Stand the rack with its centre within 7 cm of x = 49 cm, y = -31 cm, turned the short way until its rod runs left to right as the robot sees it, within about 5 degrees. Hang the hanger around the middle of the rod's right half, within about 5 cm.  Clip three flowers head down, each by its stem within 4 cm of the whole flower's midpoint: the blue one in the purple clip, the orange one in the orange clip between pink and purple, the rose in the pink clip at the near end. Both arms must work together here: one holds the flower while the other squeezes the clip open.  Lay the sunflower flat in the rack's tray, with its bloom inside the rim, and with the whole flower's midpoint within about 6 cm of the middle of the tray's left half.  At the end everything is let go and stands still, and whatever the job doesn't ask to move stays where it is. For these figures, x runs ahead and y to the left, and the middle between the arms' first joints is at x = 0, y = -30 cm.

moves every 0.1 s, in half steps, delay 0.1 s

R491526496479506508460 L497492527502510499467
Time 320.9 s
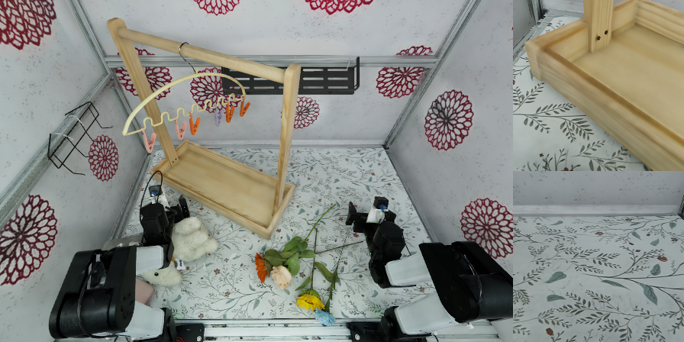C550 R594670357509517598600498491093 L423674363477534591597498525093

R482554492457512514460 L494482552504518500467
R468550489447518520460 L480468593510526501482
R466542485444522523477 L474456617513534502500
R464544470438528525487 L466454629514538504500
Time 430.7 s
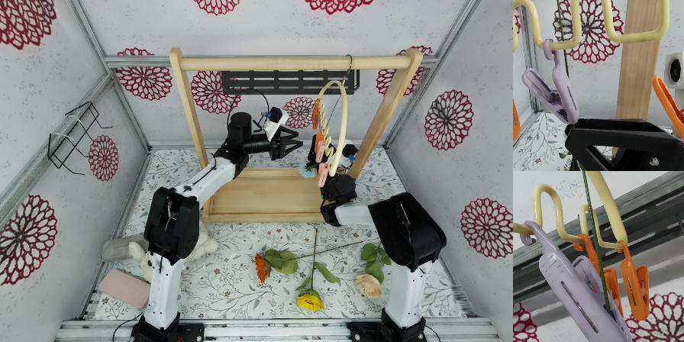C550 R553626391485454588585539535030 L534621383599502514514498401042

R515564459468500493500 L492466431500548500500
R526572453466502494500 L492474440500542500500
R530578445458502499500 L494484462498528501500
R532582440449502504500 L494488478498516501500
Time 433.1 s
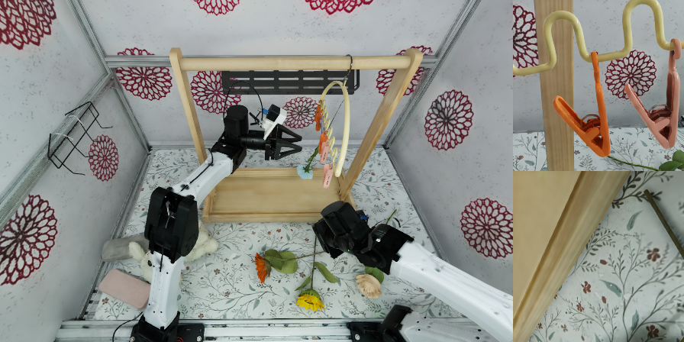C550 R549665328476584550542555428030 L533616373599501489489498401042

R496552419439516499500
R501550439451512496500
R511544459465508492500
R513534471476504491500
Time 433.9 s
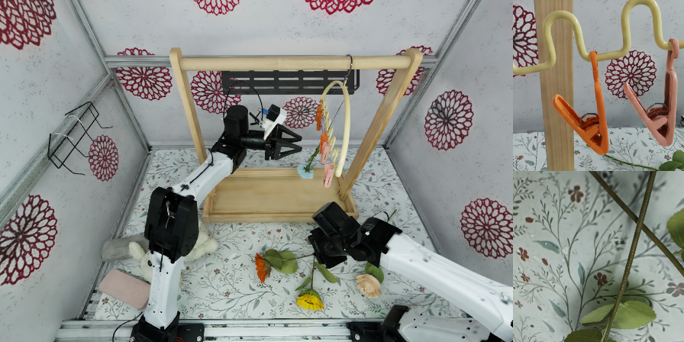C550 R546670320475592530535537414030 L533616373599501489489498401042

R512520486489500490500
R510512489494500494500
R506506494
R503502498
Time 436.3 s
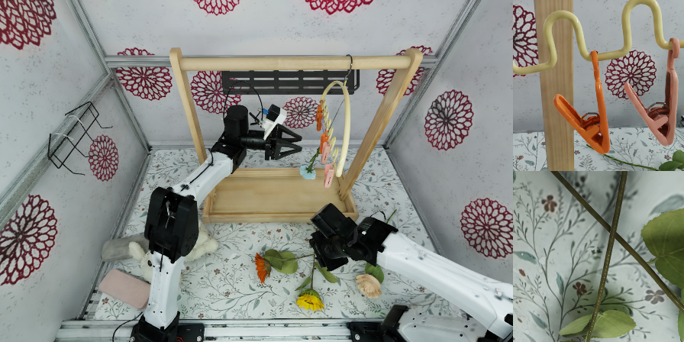C550 R548673318479594526536532412030 L533616373599501489489498401042

hold
hold
hold
hold
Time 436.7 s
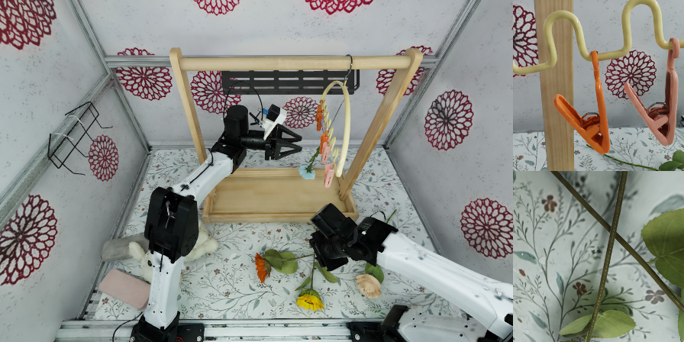C550 R548673318479594526536532412030 L533616373599501489489498401042

hold
hold
hold
hold
hold
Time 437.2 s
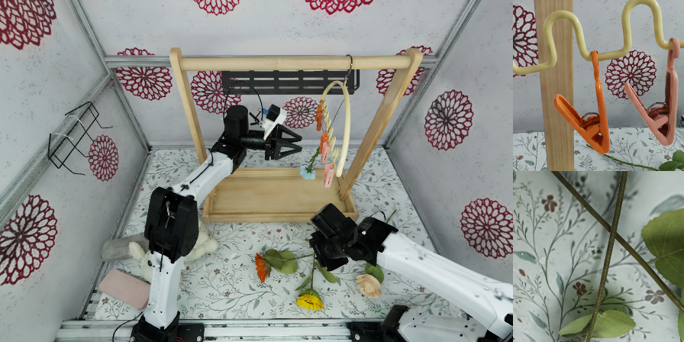C550 R548673318479594526536532412030 L533616373599501489489498401042

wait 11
R491526512503500501500
R484552524505500504500
R480570526
R479574528
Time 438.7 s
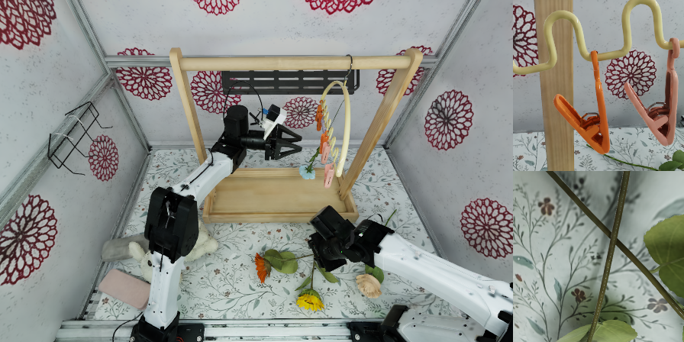C550 R547679318479594526536532412030 L533616373599501489489498401042

R477562528
R477554528505500504500
R482546520501500502500
R488540514
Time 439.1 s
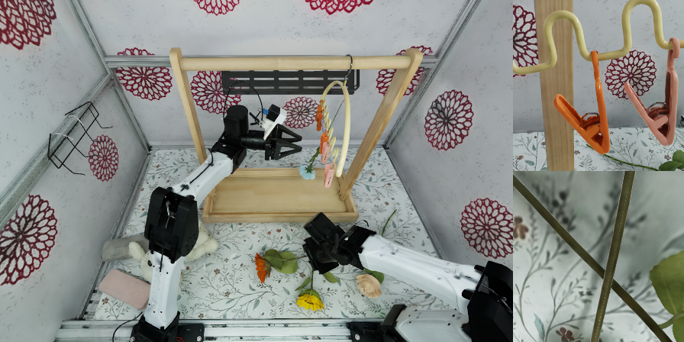C550 R545689321479594526536532412030 L533616373599501489489498401042

R492526510
R494516506
R496508505
R498508504
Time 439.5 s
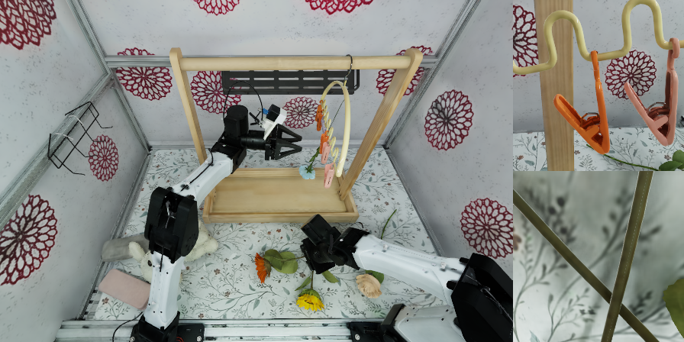C550 R544691322478594527536533413030 L533616373599501489489498401042

R498508501
R500508500
R500508500
hold
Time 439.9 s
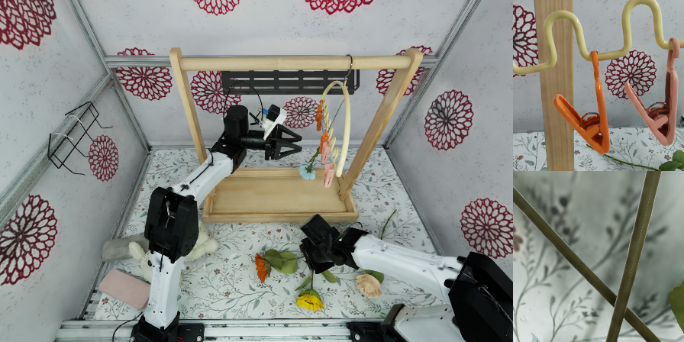C550 R544692322478594526536533413030 L533616373599501489489498401042

hold
hold
hold
R500498500499500498470
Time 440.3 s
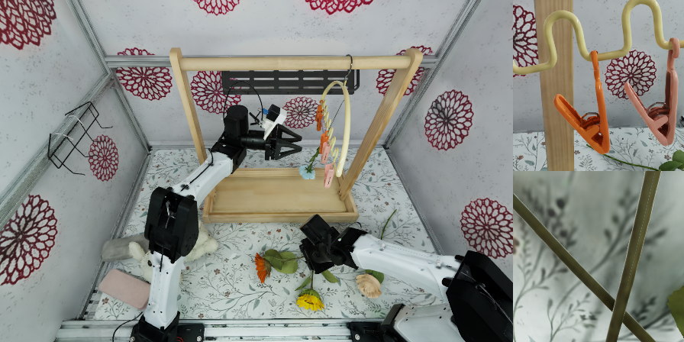C550 R544693322478594526536532413030 L533616373599501489489498401042

R500498500499500498470
R500498500499500498490
hold
hold
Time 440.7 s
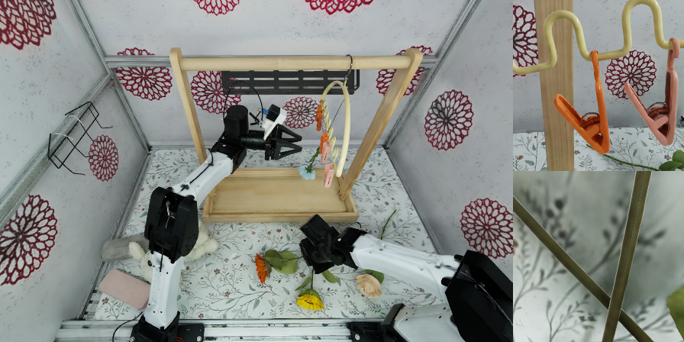C550 R544693322479594526536532412006 L533616373599501489489498401042

hold
hold
hold
hold
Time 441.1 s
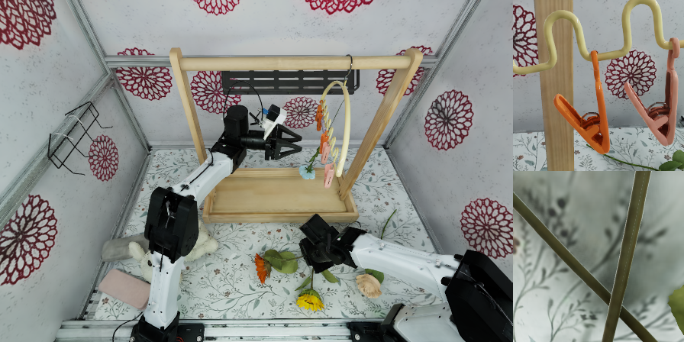C550 R544692322479594525536532412006 L533616373599501489489498401042

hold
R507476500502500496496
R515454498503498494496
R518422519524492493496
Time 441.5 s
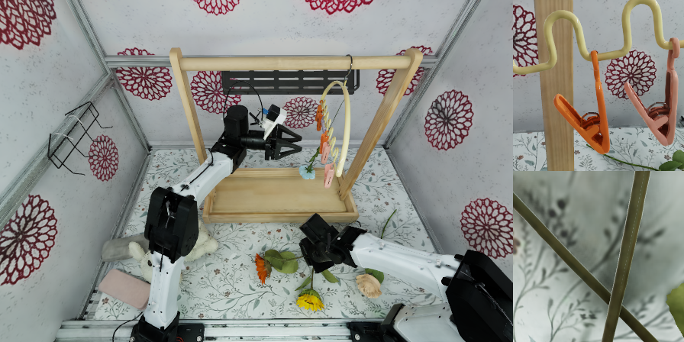C550 R545691322481595525537530412006 L533616373599501489489498401042

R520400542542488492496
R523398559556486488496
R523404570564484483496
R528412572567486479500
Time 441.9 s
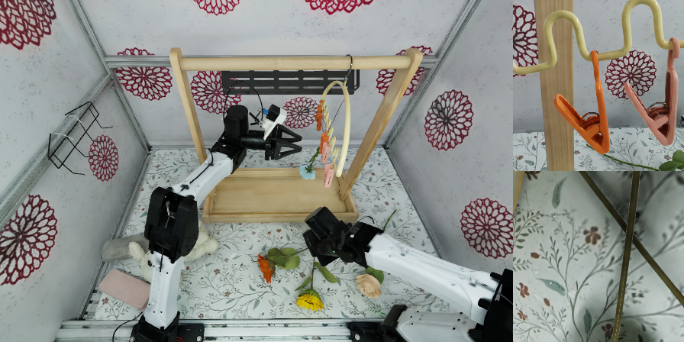C550 R547676328482588544544547424000 L533616373599501489489498401042

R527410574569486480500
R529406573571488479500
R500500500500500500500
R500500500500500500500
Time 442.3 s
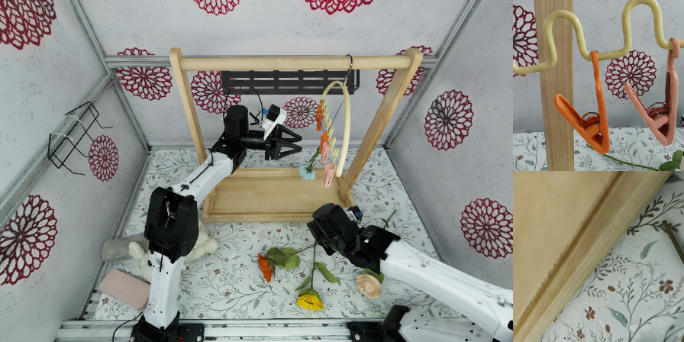C550 R550664336485574566552562442000 L533616373599501489489498401042

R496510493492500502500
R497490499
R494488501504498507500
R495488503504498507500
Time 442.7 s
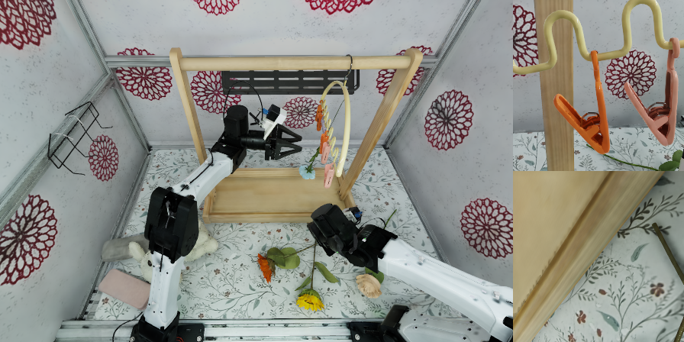C550 R550667335486577562553559438000 L533616373599501489489498401042

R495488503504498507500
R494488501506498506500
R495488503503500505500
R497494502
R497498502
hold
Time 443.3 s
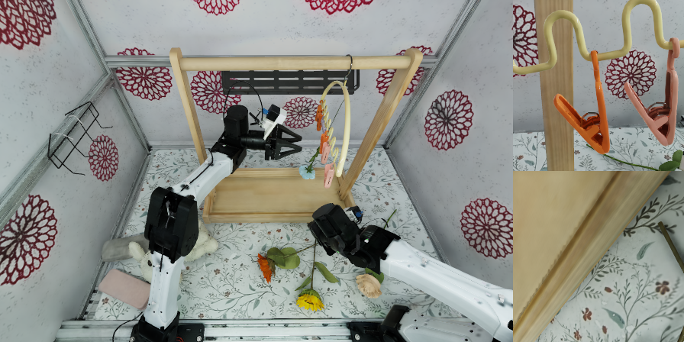C550 R550666335485576563552560439000 L533616373599501489489498401042

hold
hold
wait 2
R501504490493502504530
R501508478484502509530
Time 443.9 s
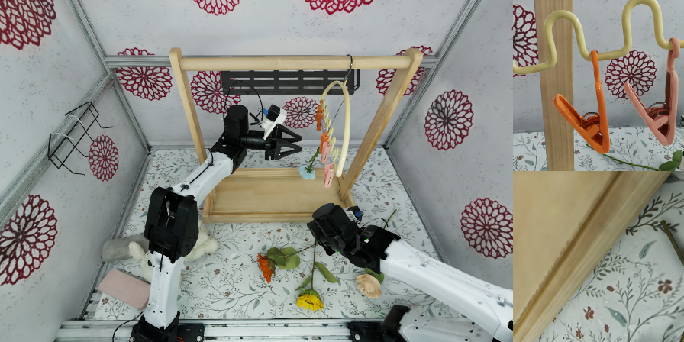C550 R549666335484576563552561439010 L533616373599501489489498401042

R503514459472504516520
R506518443461504521500
R504520432453506523500
R503522426450506522500
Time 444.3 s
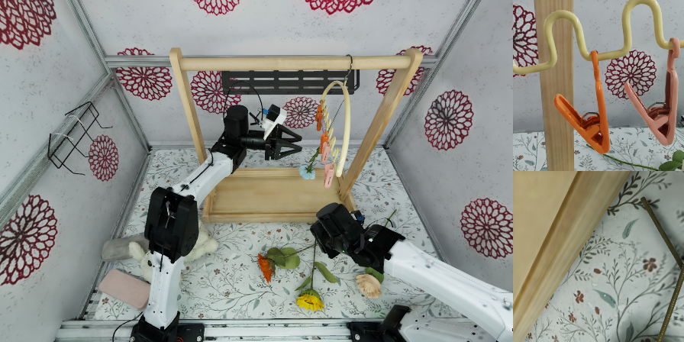C550 R550668330478582552544556430030 L533616373599501489489498401042

R498524437456504516500
R495526447463504512500
R496520465475502508500
R499514478484502505500
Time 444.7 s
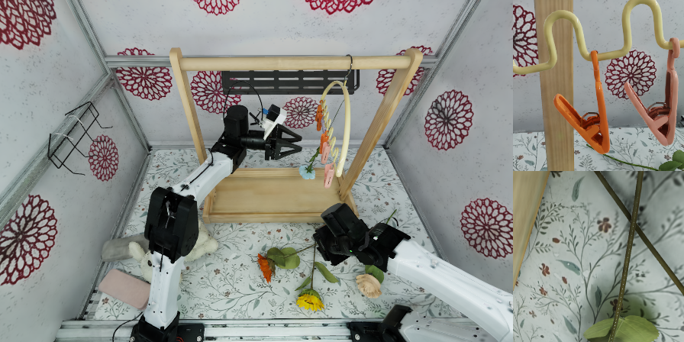C550 R549671324472588539539547421030 L533616373599501489489498401042

R503512485488502500500
R504512486492500498500
R505512488492500498500
R505512488494500497500
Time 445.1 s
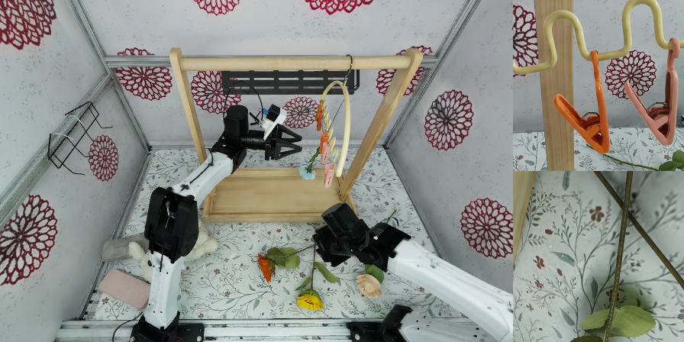C550 R549671323470588537538546420030 L533616373599501489489498401042

R506512490494500497500
R505510493495502496500
R503508494
R502504496
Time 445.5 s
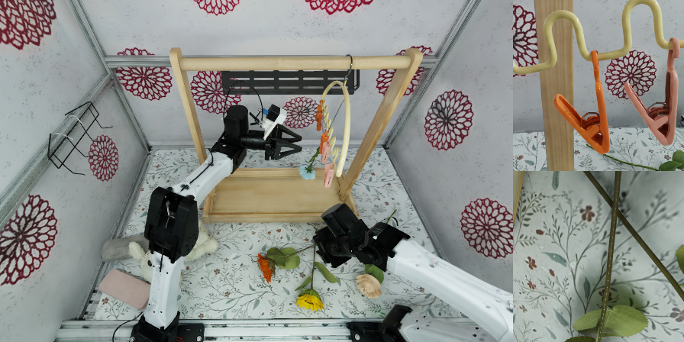C550 R550672322471589535538544418030 L533616373599501489489498401042

hold
hold
hold
R490520515504502502500
R478538529506506503500
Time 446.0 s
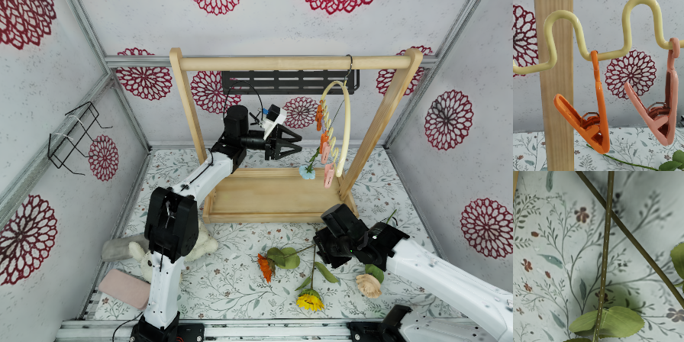C550 R550673322472590534537543418030 L533616373599501489489498401042

R471556533506506503500
R469558534507504505500
R469550534510502506500
R471546533510502506500
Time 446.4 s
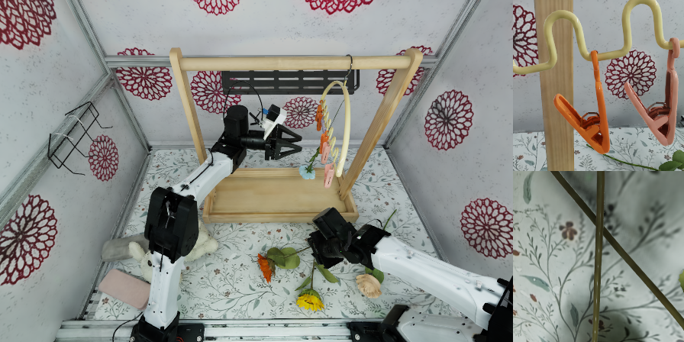C550 R547684325474591533536541416030 L533616373599501489489498401042

R473540530509500504500
R478534527506500503500
R483528522506500503500
R489526516505500501500
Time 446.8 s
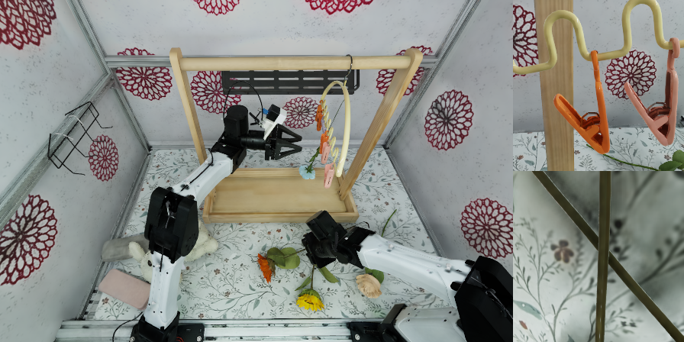C550 R545691328474590534535542416030 L533616373599501489489498401042

R492518510
R493508509
R495500507
R496500505
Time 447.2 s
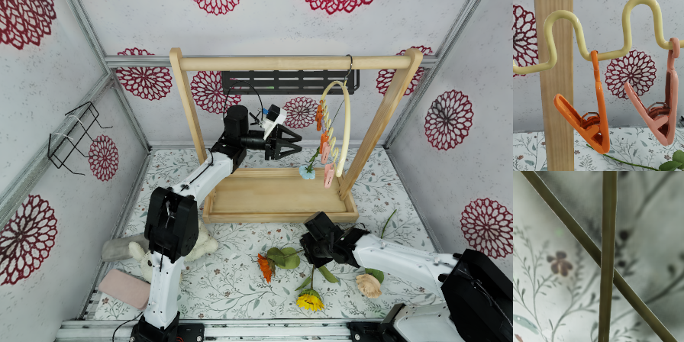C550 R544693328473590534535542416030 L533616373599501489489498401042

R498502504
R498502504
hold
hold
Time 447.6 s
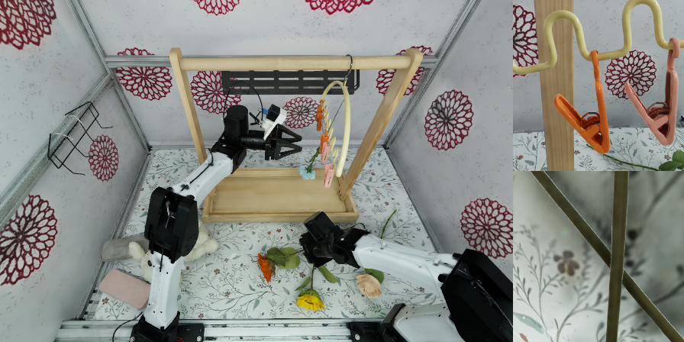C550 R544692329473589536535543417030 L533616373599501489489498401042

R500502500500500500470
R500502500500500500470
R500500500499500498489
hold
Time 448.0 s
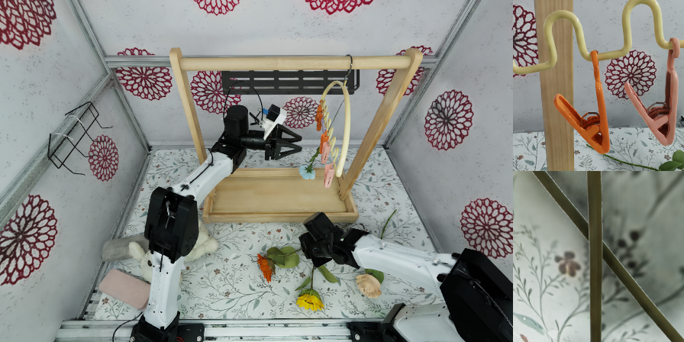C550 R544693329473589536535544417003 L533616373599501489489498401042

hold
hold
hold
hold
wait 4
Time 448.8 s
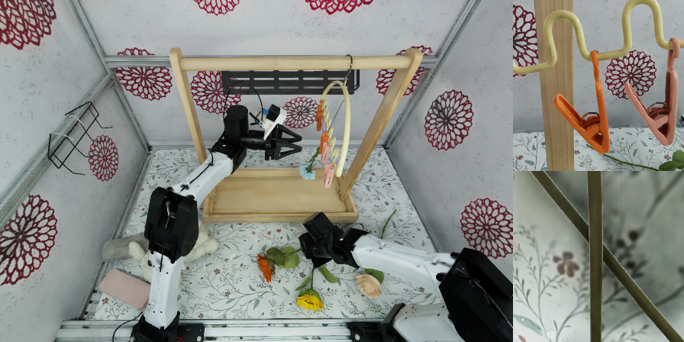C550 R544693329474590535535543417003 L533616373599501489489498401042

hold
hold
R507478491498502501498
R514458485496504500498
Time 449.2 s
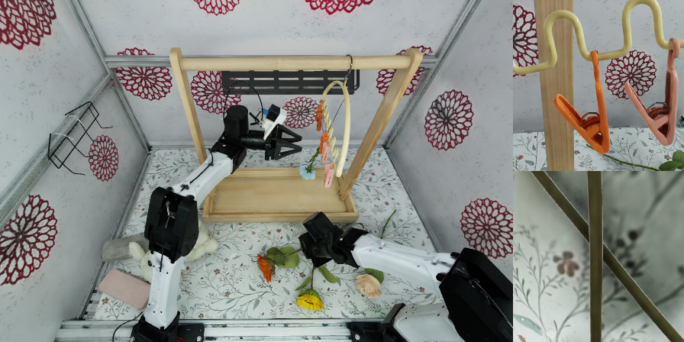C550 R544693329474590535535542417003 L533616373599501489489498401042

R522430494496518514498
R527408510503532528498
R536412530509542539498
R543426542514546543498
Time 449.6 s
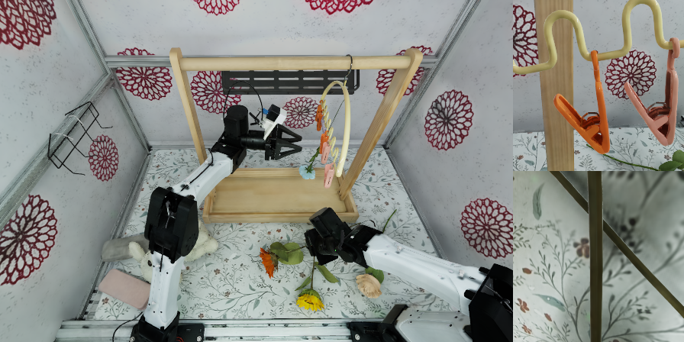C550 R547683329472588539526546415003 L533616373599501489489498401042

R545436550528530532498
R548440553543516519498
R536438549553496499498
R527434549560484483498
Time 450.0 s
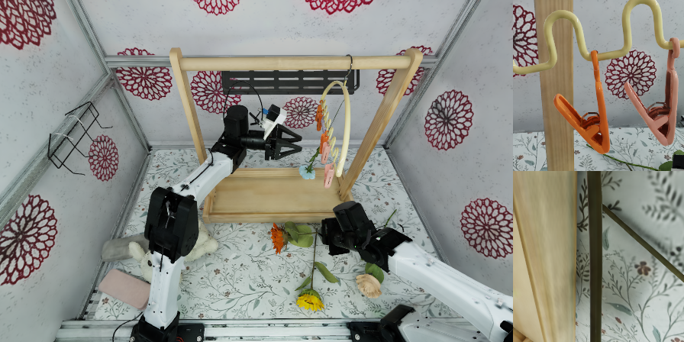C550 R557673335470577557505561421003 L533616373599501489489498401042

R518434547560478472498
R519436544560476465498
R517436541558476461498
R514432540559474458498
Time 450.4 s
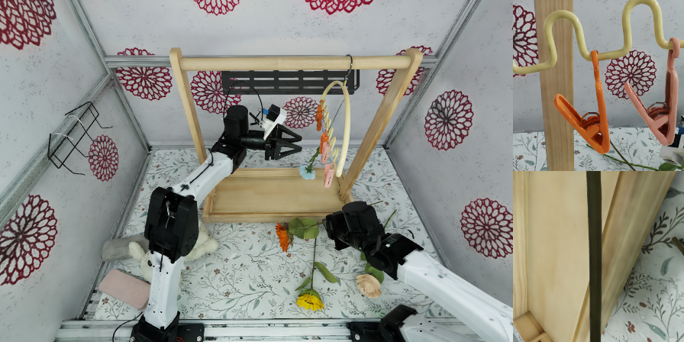C550 R560665341474565572524576440003 L533616373599501489489498401042

R511428538560476456498
R511424538560476456498
R508418537564476458498
R505412536566476459498
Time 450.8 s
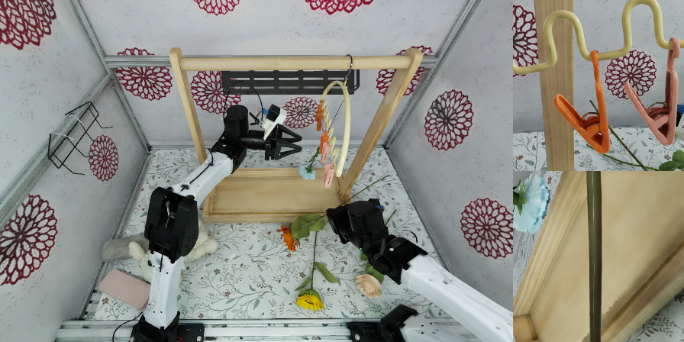C550 R561657345478554581545580460003 L533616373599501489489498401042

R503406537569478464498
R501398541573478466498
R502394543575476470498
R503390545578476471498
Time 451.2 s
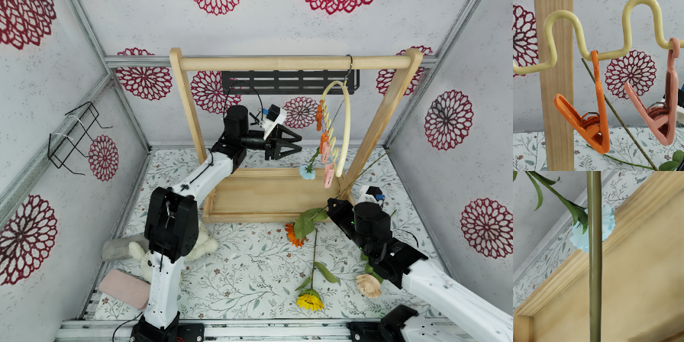C550 R561647350476532592566575491003 L533616373599501489489498401042

R495392542577472469498
R486398539573468466498
R479400535571468463498
R477400532572468460498
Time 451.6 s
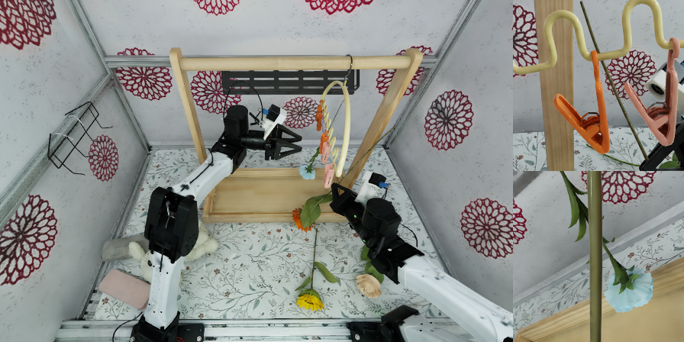C550 R562638357471512595578561516003 L533616373599501489489498401042

R474404534568472458498
R475404536568474458498
R475410536558480468498
R478420534547484477498
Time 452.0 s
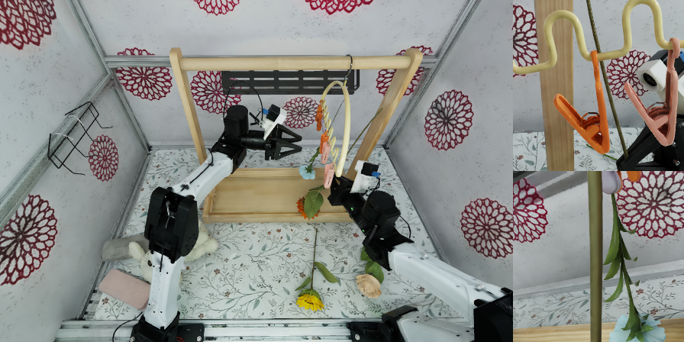C550 R559634365462501593586538535003 L533616373599501489489498401042

R484432516537488488498
R491440505529490494498
R497448495523492500498
R499452494520494502498
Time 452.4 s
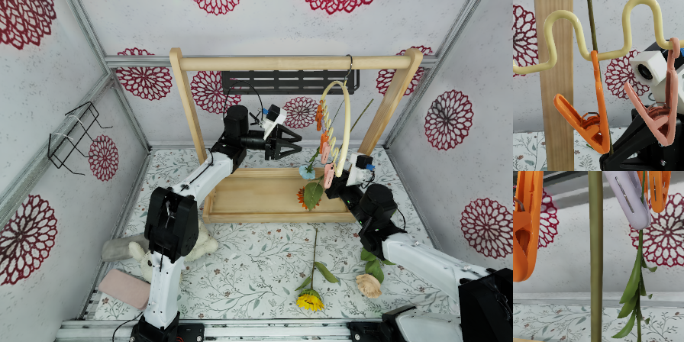C550 R557631367459496591587530540003 L533616373599501489489498401042

R499456494518494503498
R499456494518494503498
R499460494515494503498
R500468496513496502498
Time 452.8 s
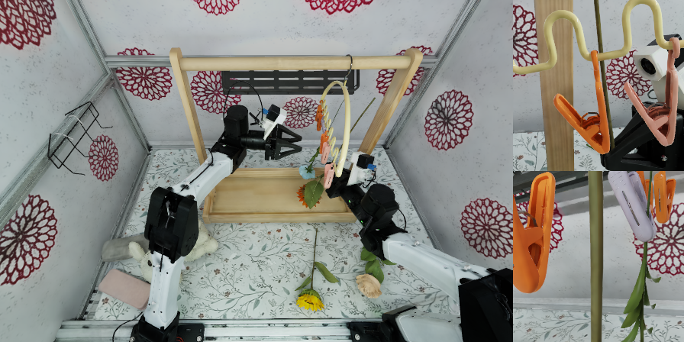C550 R557628367458492590586529543003 L533616373599501489489498401042

R498478497508498502498
R500488496
R501494497
hold
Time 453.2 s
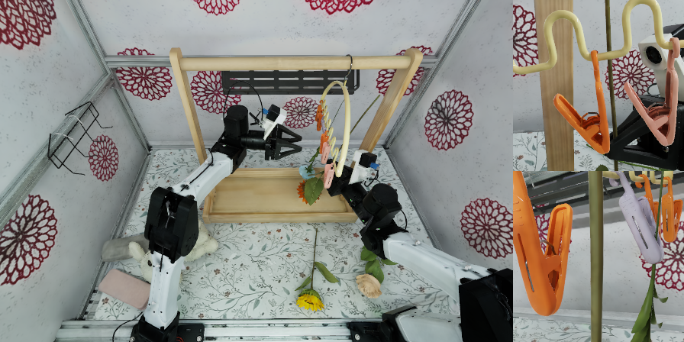C550 R556626367457488589585528545003 L533616373599501489489498401042

hold
hold
hold
hold
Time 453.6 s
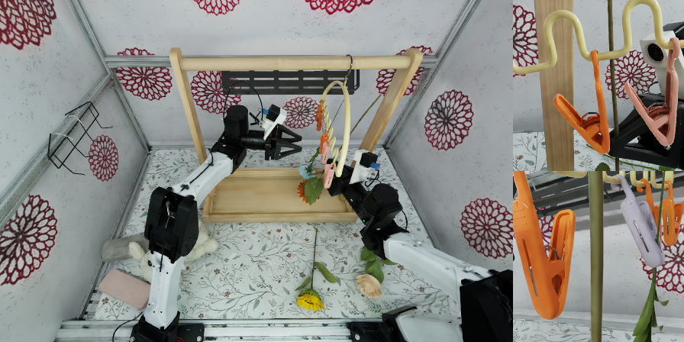C550 R556625366457488589585527545003 L533616373599501489489498401042

R500504500
R500506500
R500504500 L522506501486498504500
R498506501 L543514502471498506500
R498506501 L558516503465496507500
R498504501 L568518504465496504500
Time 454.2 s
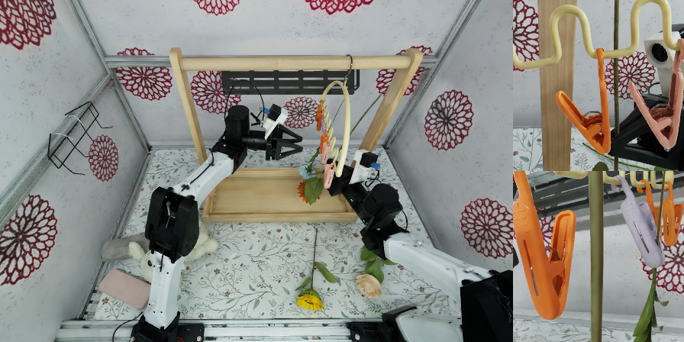C550 R556625366457488589585527545003 L536616373599501490490490401042

L566518505473496505500
L560514507481496504500
L553506508489496502500
L551504507496496500500
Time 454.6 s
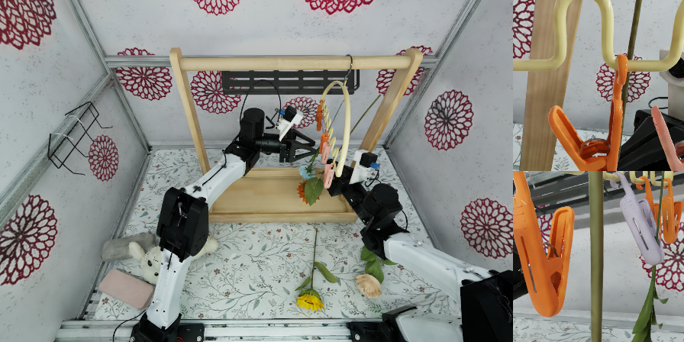C550 R556625366457488589585528545003 L545618372599502490490479403042

L537496508
L526492513
L516486516
L514482515
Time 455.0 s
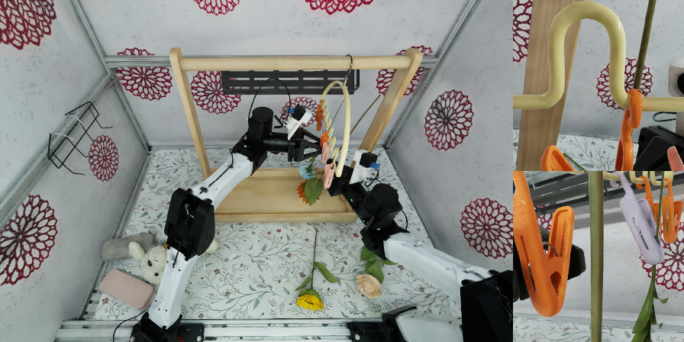C550 R556625366457488589585528545003 L550616373599502490491479403042

L513484514
L510488513
L509490511
L507490512
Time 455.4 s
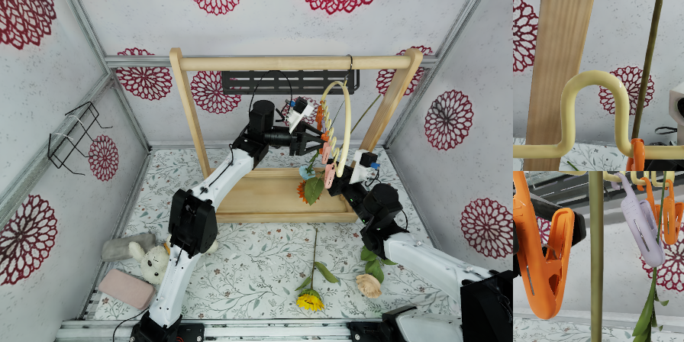C550 R556625366457488589585528545003 L550612374600502490491480402042

L508496509
L508504509
L509512507
L509514507
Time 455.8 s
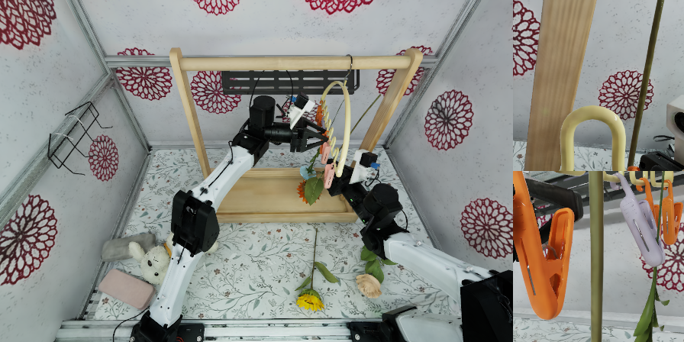C550 R556625366457488589585528545003 L550610374600502490491479403042

L509512507
L507510508
L506508506
L504504502
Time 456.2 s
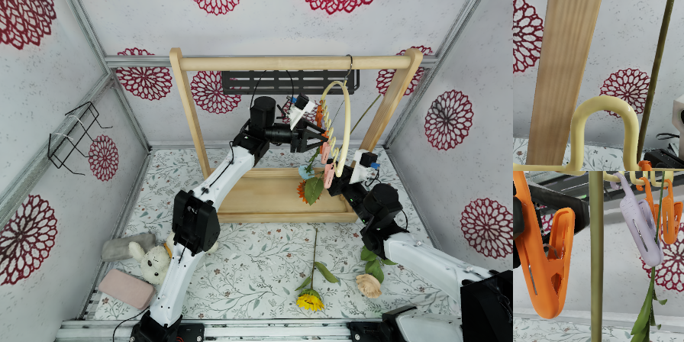C550 R556625366457488589585528545003 L551611375600502491491478403042

hold
L502496499
L501496497
L501496497
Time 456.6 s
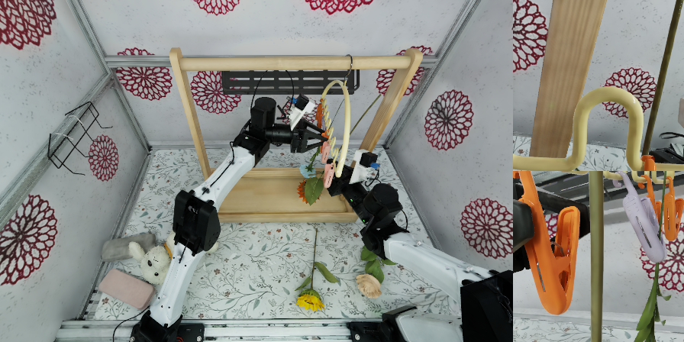C550 R556625366457488589585528545003 L551611376600503491492478403042

hold
hold
hold
hold
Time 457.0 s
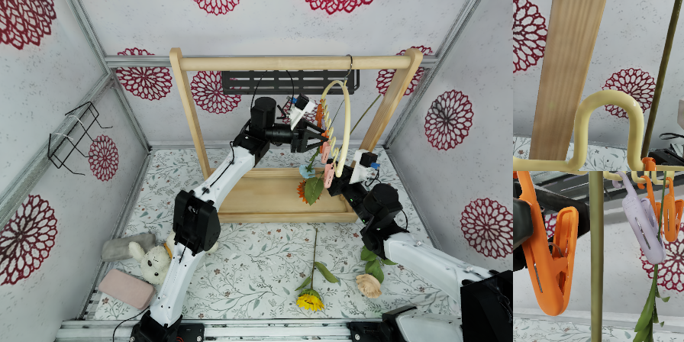C550 R556625366457488589585528545003 L551611376600503491492478403042

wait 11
R500500500500500500504 L498498497504500500494
L499498494506500499494
L498498489513500499489
L497494483518500499489
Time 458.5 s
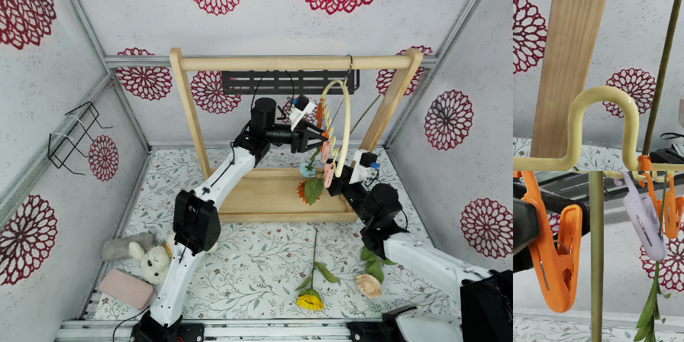C550 R556625366457488589585528545003 L551612376600502491492481402036

L498494480516500500489
L494496482513498502489
R506502506501502502500 L497496490504494486489
R510504513502502503500 L502494492499492470491
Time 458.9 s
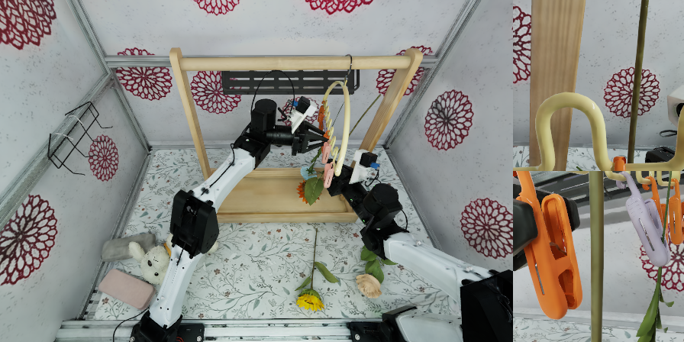C550 R556626367457489589585528545003 L551611373600500492492489401021

R509502511 L503492494497494472495
R512496512506502506500 L507490496495496468500
R512488509507502508500 L508490498492496467500
R511488510507502508500 L507488500494494466506
